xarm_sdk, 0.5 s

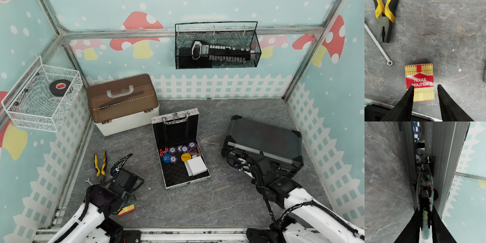R 253 -288 110, 71 -33 -63, 59 -22 78, 14. L 146 276 61, 37 10 -92, 32 -95 2, 41. Camera -126 41 883, 62 0 -78, 0 -100 -1
right.set_servo_cartesian([252.8, -288.1, 110.0, 128.7, 2.1, 66.8])
right.set_gripper_position(135)
left.set_servo_cartesian([145.8, 275.8, 60.5, 178.6, -22.6, 19.5])
left.set_gripper_position(377)

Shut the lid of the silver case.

right.set_servo_cartesian([252.4, -279.3, 88.5, 125.9, 0.7, 68.3])
right.set_gripper_position(0)
left.set_servo_cartesian([176.9, 245.1, 118.5, 179.3, -29.4, 19.6])
left.set_gripper_position(349)
